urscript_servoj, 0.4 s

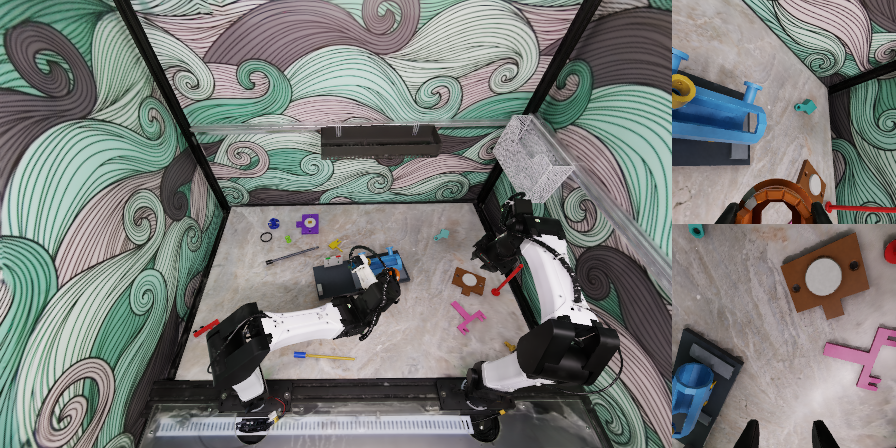R joints -12 87 86 -75 -8 40, 306 -344 212, 27 9 -96, -74 -62 -26, 30. L joints -65 95 60 6 -35 -74, 282 -74 190, 82 -40 -40, 7 -64 77, 41. Camera -114 61 905, 64 1 -77, -1 -100 -2
servoj([-0.2039, 1.5156, 1.5030, -1.3157, -0.1429, 0.7047]) # right
rq_move(175) # right
servoj([-1.1292, 1.6603, 1.0448, 0.1086, -0.6186, -1.2989]) # left
rq_move(145) # left

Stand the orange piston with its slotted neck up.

servoj([-0.3178, 1.4079, 1.2855, -1.0748, 0.0904, 0.5088]) # right
servoj([-1.1948, 1.7623, 1.1513, -0.1720, -0.7112, -1.2662]) # left
rq_move(163) # left
